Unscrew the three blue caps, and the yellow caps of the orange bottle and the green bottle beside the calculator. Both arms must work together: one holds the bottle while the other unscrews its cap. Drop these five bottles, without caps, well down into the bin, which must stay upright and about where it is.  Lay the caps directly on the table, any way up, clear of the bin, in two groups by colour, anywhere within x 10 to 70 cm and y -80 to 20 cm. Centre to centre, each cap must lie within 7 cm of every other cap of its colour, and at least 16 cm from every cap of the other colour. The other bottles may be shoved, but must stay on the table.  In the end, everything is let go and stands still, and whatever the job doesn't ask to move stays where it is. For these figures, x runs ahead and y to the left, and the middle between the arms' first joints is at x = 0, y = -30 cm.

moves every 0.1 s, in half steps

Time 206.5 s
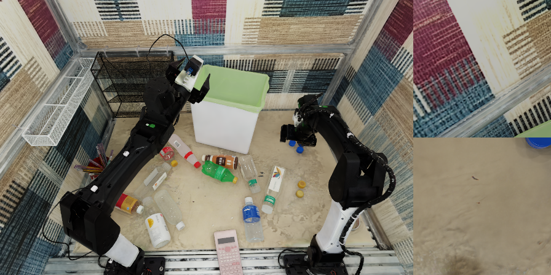C551 R585685393495596527599509485087 L490597400545485588581549467084

hold
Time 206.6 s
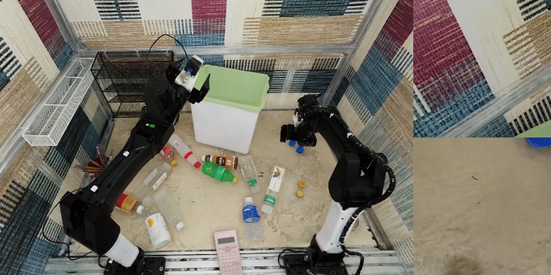C551 R585685393495596527599509485087 L490597400545485588581549467084

done
